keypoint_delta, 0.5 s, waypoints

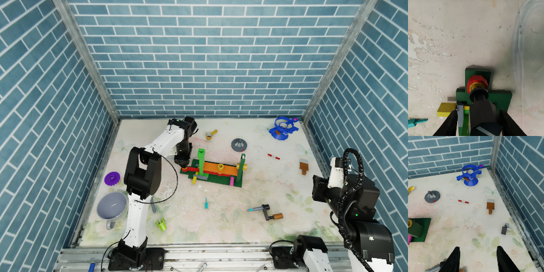R 401 611 319, 16 52 84, 98 -1 -19, 42. L -88 819 517, 0 100 0, 12 0 99, 50. Camera 903, 1 77 64, 100 -1 0

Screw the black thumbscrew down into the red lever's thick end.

R500500500496500501504500499 L500480500501499505500500496
